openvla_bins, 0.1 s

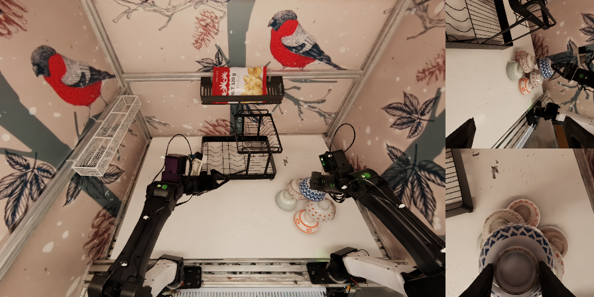R 380 138 744, 9 18 98, 97 18 -13, 44. L -15 126 693, 81 5 58, 55 -38 -75, 91. Camera 855, -2 -66 -75

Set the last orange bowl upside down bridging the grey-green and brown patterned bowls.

128 128 128 127 128 128 0 128 128 128 128 128 128 255
